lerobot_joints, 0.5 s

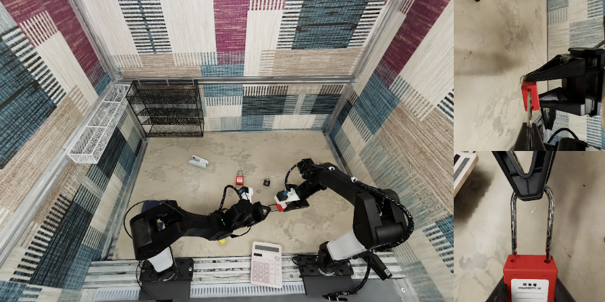R joints 8 88 54 -61 -36 -101, 214 -177 94, -17 57 -81, 96 29 0, 39. L joints -65 95 36 36 -1 -77, 188 -99 121, 39 -83 -40, -3 -44 90, 3. Camera -118 64 884, 63 0 -77, -3 -100 -2
{"right_j1.pos": 8.1, "right_j2.pos": 88.2, "right_j3.pos": 54.1, "right_j4.pos": -61.0, "right_j5.pos": -35.7, "right_j6.pos": -101.0, "right_grip.pos": 41, "left_j1.pos": -65.0, "left_j2.pos": 95.2, "left_j3.pos": 36.4, "left_j4.pos": 35.7, "left_j5.pos": -0.9, "left_j6.pos": -77.4, "left_grip.pos": 3}

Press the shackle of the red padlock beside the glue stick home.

{"right_j1.pos": 8.6, "right_j2.pos": 88.4, "right_j3.pos": 54.6, "right_j4.pos": -62.4, "right_j5.pos": -39.6, "right_j6.pos": -100.6, "right_grip.pos": 26, "left_j1.pos": -65.8, "left_j2.pos": 98.9, "left_j3.pos": 41.2, "left_j4.pos": 33.3, "left_j5.pos": -1.9, "left_j6.pos": -84.7, "left_grip.pos": 0}
